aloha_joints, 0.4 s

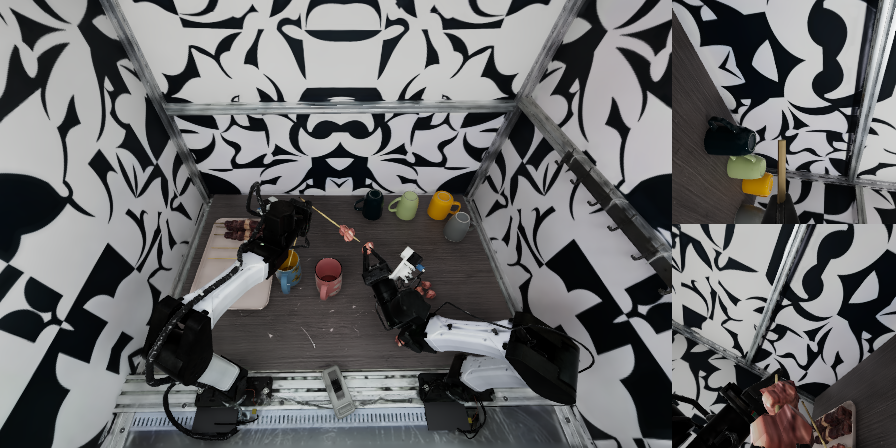R joints 57 75 26 63 37 54, 281 -60 278, 93 32 19, 31 -39 -87, 16. L joints -26 87 64 10 -7 -86, 446 105 280, 91 -33 -25, 20 -18 96, 3. Camera -128 41 909, 62 -2 -78, -2 -100 1
[-0.453, 1.511, 1.111, 0.169, -0.122, -1.494, 0.03, 0.993, 1.312, 0.453, 1.095, 0.646, 0.938, 0.17]

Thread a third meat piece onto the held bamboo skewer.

[-0.480, 1.510, 1.111, 0.168, -0.130, -1.496, 0.00, 0.993, 1.312, 0.455, 1.096, 0.646, 0.934, 0.14]
